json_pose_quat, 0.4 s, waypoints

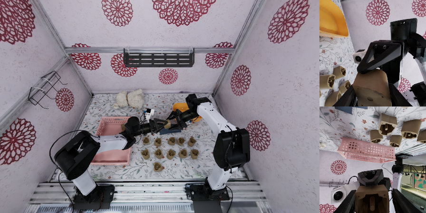R 318 -102 194, -10 81 -58, -97 -21 -13, 53. L 313 -74 201, 26 -97 -2, -23 -9 97, 45. Camera -52 -41 799, 64 -1 -77, -1 -100 0
{"right": {"position": [0.318, -0.102, 0.194], "rotation": [0.331, -0.709, 0.535, 0.319], "gripper": 0.053}, "left": {"position": [0.313, -0.074, 0.201], "rotation": [0.676, 0.716, 0.004, 0.177], "gripper": 0.045}}

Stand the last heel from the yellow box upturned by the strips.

{"right": {"position": [0.320, -0.097, 0.201], "rotation": [0.343, -0.715, 0.524, 0.309], "gripper": 0.030}, "left": {"rotation": [0.679, 0.712, 0.005, 0.179], "gripper": 0.030}}
